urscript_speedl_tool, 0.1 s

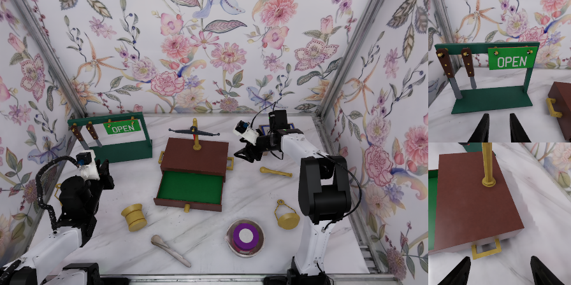R 97 744 598, -71 62 34, 37 -8 93, 66. L -371 686 486, -5 14 99, 100 -3 5, 23. Camera 865, 0 77 64, 100 0 0

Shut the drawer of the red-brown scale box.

speedl(in_tool([-0.043, -0.003, 0.038, 0.16, -0.12, -0.09]), a=5) # right
rq_move(72) # right
speedl(in_tool([-0.006, 0.079, -0.052, -0.13, 0.02, 0.00]), a=5) # left
rq_move(193) # left
